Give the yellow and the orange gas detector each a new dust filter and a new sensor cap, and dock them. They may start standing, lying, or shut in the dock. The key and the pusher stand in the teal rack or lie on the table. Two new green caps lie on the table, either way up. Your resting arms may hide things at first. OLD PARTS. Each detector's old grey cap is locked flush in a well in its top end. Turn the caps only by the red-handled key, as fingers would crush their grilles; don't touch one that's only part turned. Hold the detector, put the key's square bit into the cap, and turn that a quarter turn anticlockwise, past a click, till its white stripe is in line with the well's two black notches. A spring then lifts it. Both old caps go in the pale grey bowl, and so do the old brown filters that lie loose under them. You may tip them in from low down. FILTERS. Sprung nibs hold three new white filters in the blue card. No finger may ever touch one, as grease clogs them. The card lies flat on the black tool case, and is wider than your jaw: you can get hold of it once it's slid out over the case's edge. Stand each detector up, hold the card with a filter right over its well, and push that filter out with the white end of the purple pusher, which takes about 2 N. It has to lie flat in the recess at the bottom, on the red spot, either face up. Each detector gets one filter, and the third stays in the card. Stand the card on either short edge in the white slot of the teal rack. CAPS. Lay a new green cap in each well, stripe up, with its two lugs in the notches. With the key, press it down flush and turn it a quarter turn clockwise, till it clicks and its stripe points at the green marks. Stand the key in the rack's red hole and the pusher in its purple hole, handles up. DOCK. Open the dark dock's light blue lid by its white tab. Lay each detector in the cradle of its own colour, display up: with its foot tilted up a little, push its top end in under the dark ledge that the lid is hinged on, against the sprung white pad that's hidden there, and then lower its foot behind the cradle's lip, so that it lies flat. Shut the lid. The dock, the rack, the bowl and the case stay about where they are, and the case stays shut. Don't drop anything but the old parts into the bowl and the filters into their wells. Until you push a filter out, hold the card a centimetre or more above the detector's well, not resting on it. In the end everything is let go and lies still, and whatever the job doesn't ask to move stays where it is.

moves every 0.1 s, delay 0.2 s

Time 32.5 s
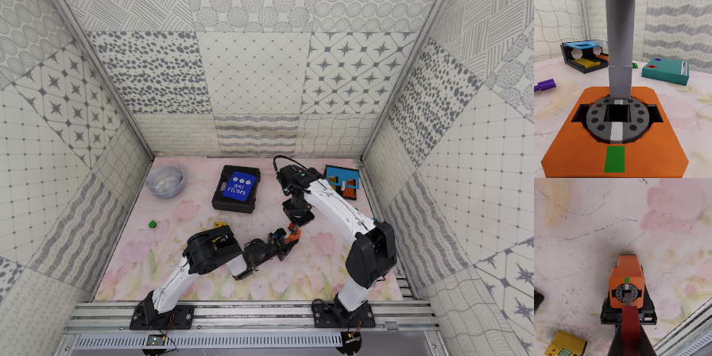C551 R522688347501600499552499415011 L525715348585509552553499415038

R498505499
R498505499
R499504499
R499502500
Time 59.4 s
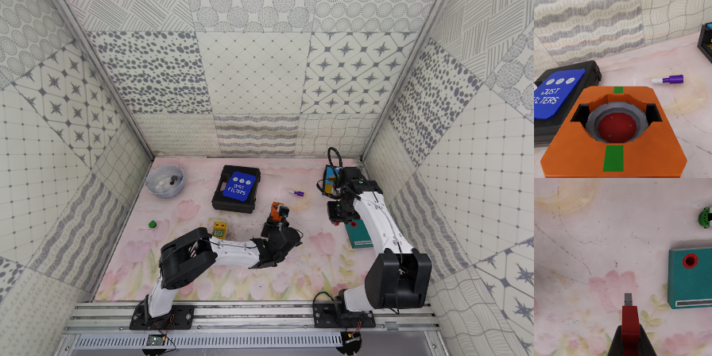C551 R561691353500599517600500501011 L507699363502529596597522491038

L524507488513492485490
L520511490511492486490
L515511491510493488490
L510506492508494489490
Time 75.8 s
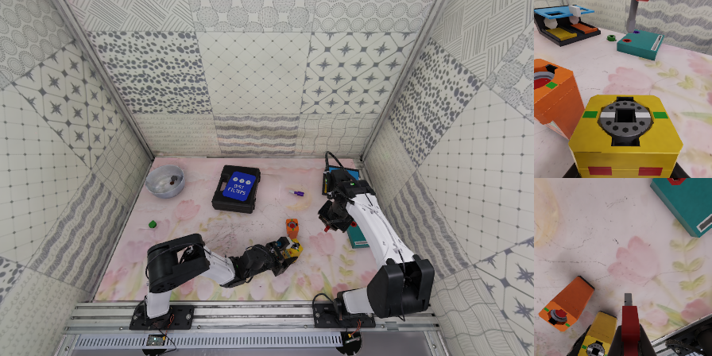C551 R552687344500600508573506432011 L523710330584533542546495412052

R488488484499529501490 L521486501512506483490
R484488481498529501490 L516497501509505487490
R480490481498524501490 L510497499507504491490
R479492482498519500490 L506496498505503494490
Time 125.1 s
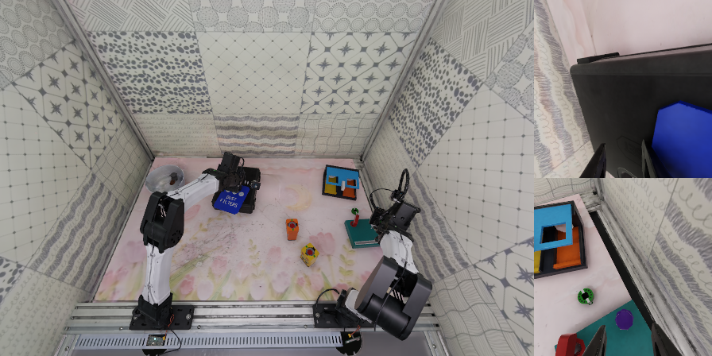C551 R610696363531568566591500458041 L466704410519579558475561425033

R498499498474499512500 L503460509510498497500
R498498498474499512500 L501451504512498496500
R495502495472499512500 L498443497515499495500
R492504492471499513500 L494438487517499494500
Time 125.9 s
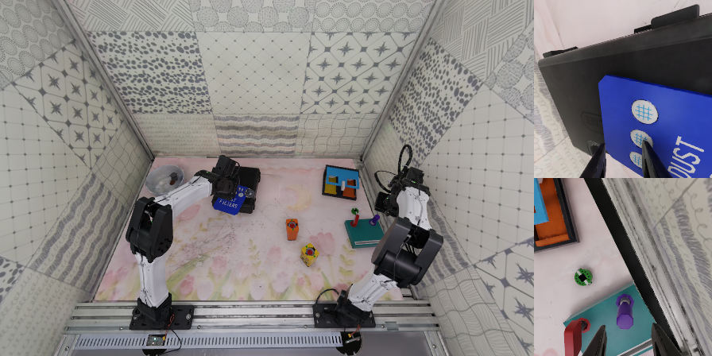C551 R613697368512595527591500458041 L460703395516585550472552419033

R490508486478500510500 L499441498534497488500
R489503484485500507500 L499439499535497488500
R489497483491500505500 L497438499535496488500
R492495488494500503500 L497437499535496488500
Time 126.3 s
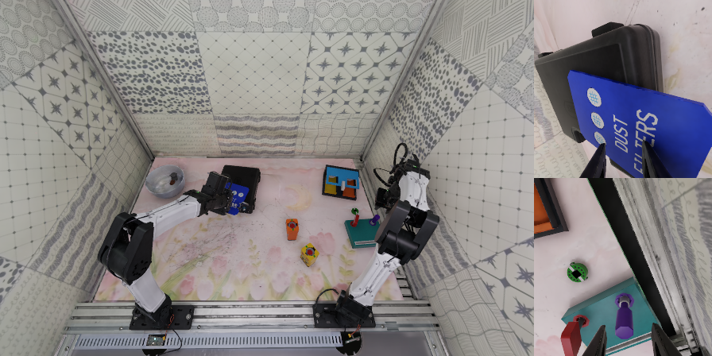C551 R613701369503600507591500459041 L457704381519580556472560425033

R495494493496500501500 L496439498535496488500
R496495495 L496441496534496488500
R497496497 L500441508531495489500
R498498498 L501447513529495489500
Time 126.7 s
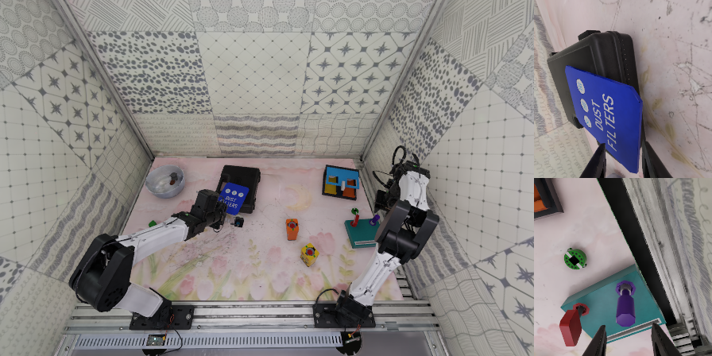C551 R611701366500600501591500459041 L453703369523572566474570433033

L502452516528495489500
L500458511526495489500
L502453515525495490500
L505449521525495489509
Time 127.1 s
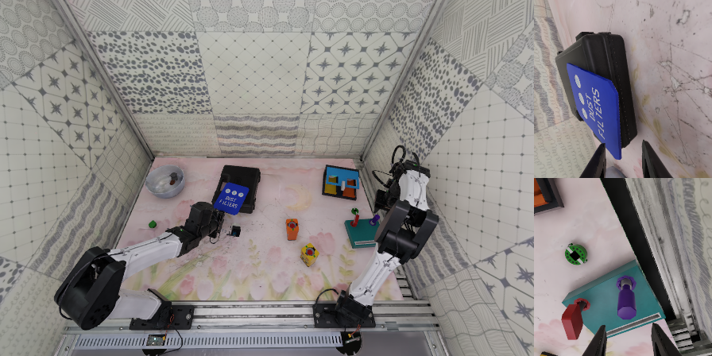C551 R611700365500600500591500459041 L451705363525566571476576439033

L505448524525495489509
L504453522523495490505
L504455521522495490500
L505454521522495491500
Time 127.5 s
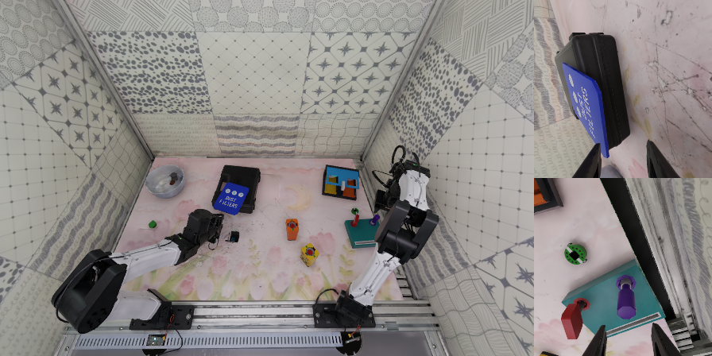C551 R611700365500600499591500458041 L450708361526562574477578442041

L505455521522495491500
L505457521521495491500
L504457522520495491500
L505456523519495491500
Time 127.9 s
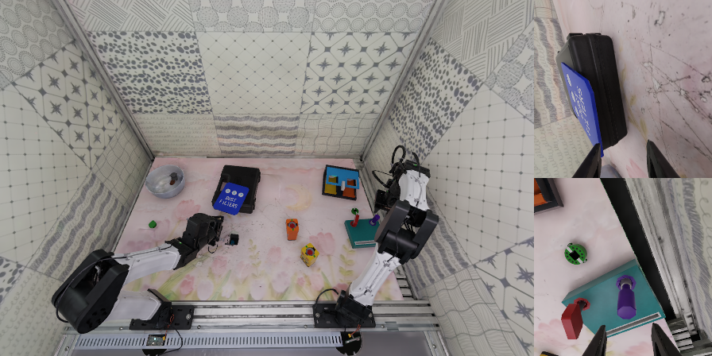C551 R611700365500600499591500459041 L450709360527559576478580445041

L505454523519495492500
L505454523518495492500
L505455523518495492500
L505456522517496492500
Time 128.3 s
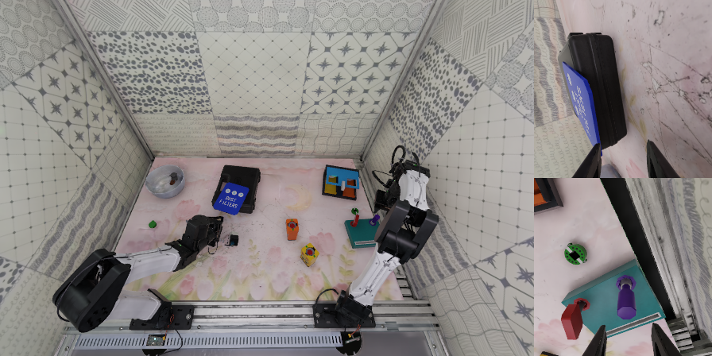C551 R611700365500600499591500459041 L450710360527558577478582446041

L504456522517496492500
L505459520516496493500
L505462518514497493500
L505466516512498494500
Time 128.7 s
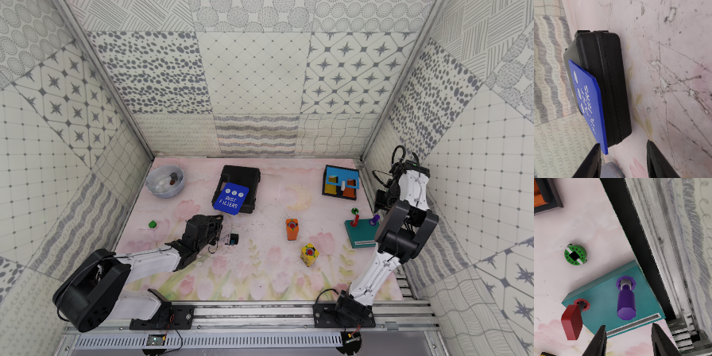C551 R611700366500600500591500459041 L450708361526555579480584449041

L505472512510499495500
L503482507506500496500
L501493502503500498500
hold
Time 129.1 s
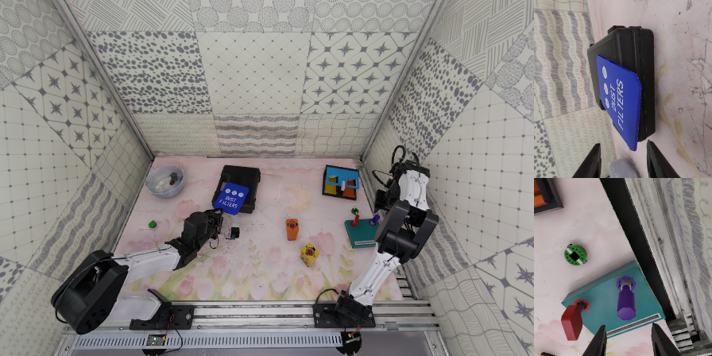C551 R611700366500600500591499459041 L451700365526545585485589458041

L501502499
L500503499
L500504499
L500504499
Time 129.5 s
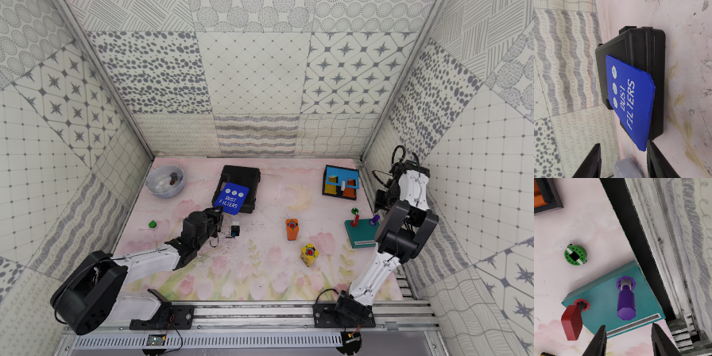C551 R611700366500600500591499459041 L451698366527542586486591460041

L500504499
L500504499
L499504499
L499504499
L499504499
R499507499500494500500 L500507500502500500500
R498515499500488500500 L499510502506500498500
R498525498500487500500 L498516505512501496500
R497531497500488500500 L498517507518501494500
R499527499501491500495 L502507514521501492500
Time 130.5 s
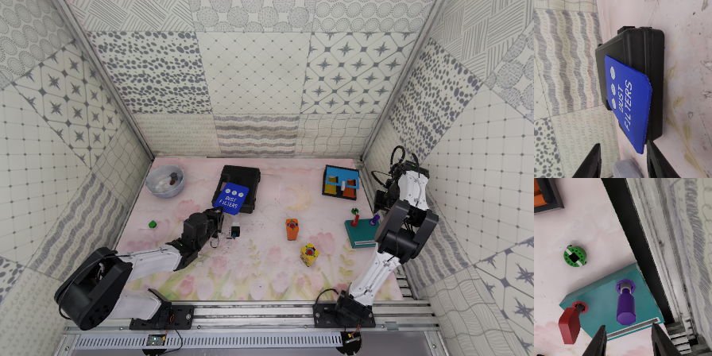C551 R611702366501600500593499462041 L451701366527541587487591462041

R500521501502494499495 L506491520523502491500
R501512502502496499500 L510474526523502490500
R500507501 L510470526520502491500
R499504500 L511473526516502492500
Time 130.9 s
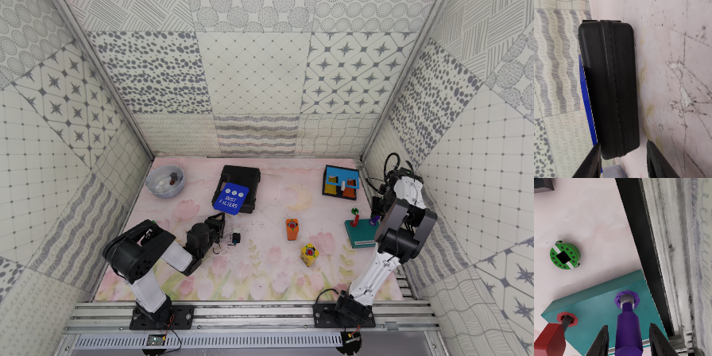C551 R610710365500600500595499469037 L451713368528533590487594469041

R498503498 L510482524511501494500
R498503497 L507491515507501497500
R497504496 L504495508504501499500
R497504496499499501471 L501497503
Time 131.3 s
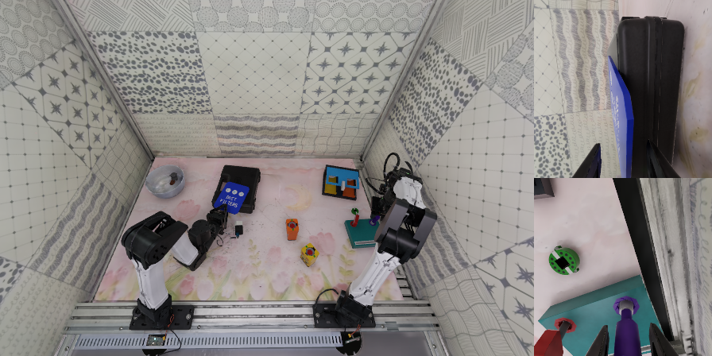C551 R611710366501600501595499470037 L454708376530518594494598483041

R498502497499499501471 L501498502
R499500499500500500485 L501499502
R499499499500500500488
R500499499500500500488
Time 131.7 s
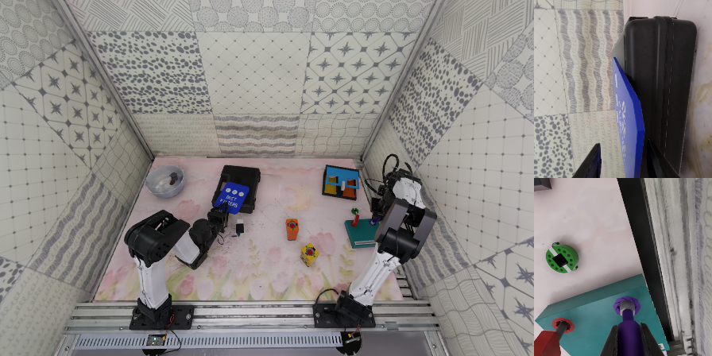C551 R611711365501600500596499471020 L454707377530516594494599485041

R500499499500500500488
L500499500500501500490
L500498500500500500490
L500498500500500500483
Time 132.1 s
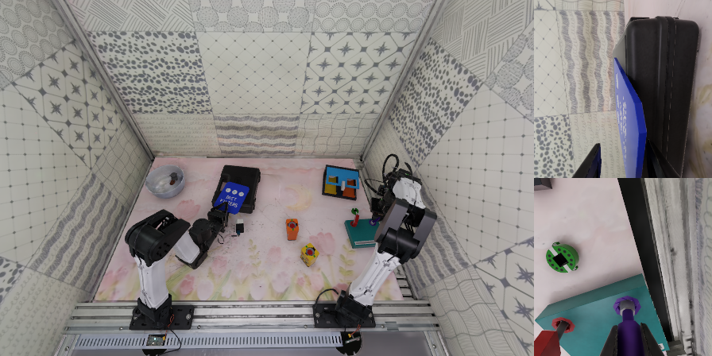C551 R611711365501600500596499471020 L454707377531515594494599486040

L500497500500500500489
R499493499 L500496500500500500486
R499487499 L500495500500500500491
R498472499 L500495500500500500490
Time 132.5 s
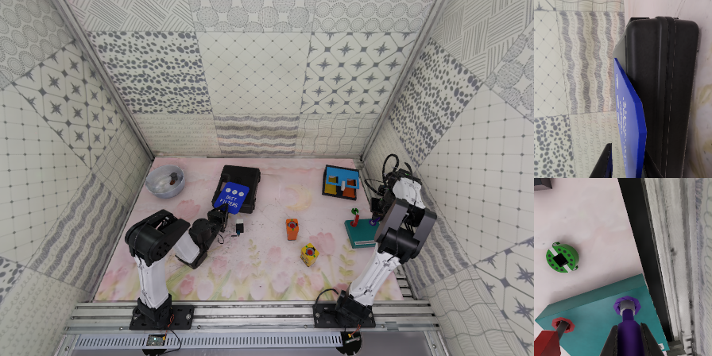C551 R610711365501600500596499471020 L454707377531515594494599486020

R497457499 L500495500500500500495
R496452499500501500490 L500494500
R488451497500504500490 L500494500500500499493
R480451494500506501490 L500494500500500499493
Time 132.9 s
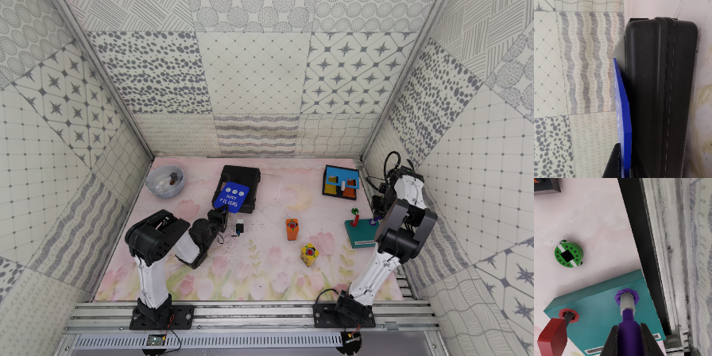C551 R611706366501600500596499472020 L454707377531516594494599486008

R476451493500508501490
R470456493501511500490 L499507498497500501500
R465464491502513500490 L499504498
R460474490501516500490 L499500499
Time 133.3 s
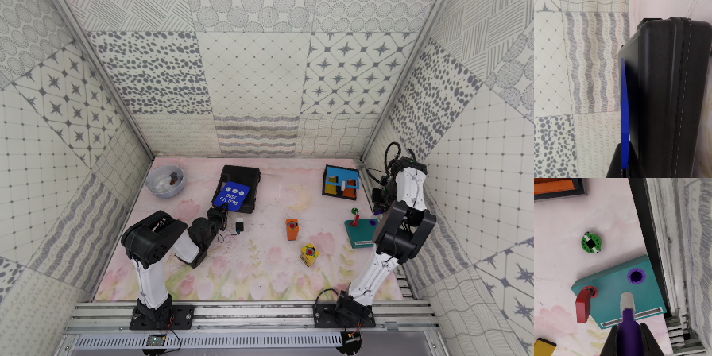C551 R606695366500600499595500469020 L454704378531514594495599487003

R458481490501517501490 L499497498
R458486491501519501490 L500485498
R459487492502519501490 L501474498
R459486493502520501490 L513473494501508498498
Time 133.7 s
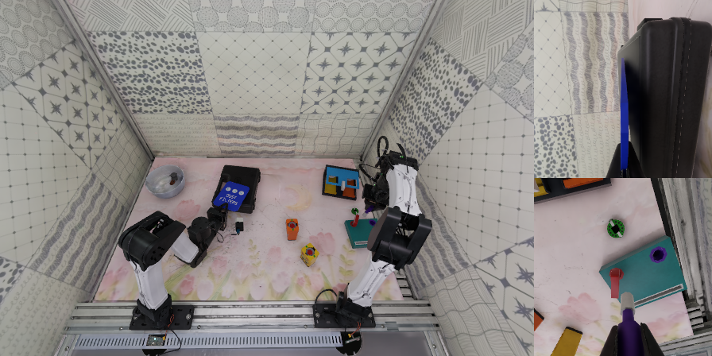C551 R593688363500600499592500460020 L454703378531515594494599486003

R459485494503520501490 L525481491502516497498
R459486494503520501490 L535495488502523498498
R458487493503520502490 L541499486503526497498
R458487493503521502490 L544497485504528496498
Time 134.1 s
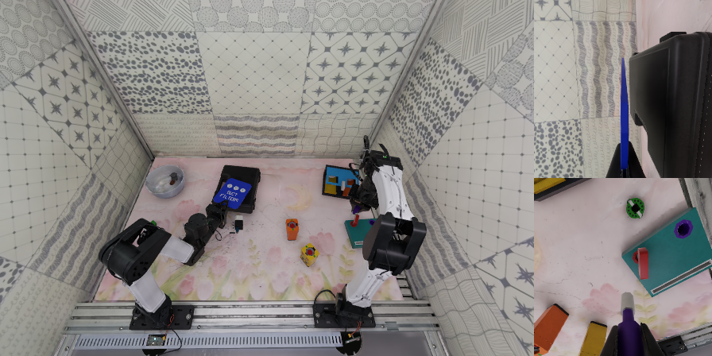C551 R579686361500600500585500448020 L457696376538514591494599487003

R459487493503521502490 L545496485506528496498
R459487493502521502490 L545491484508529495498
R459488493502521502490 L544489483509529494498
R459488493502521502490 L544488482509529494498
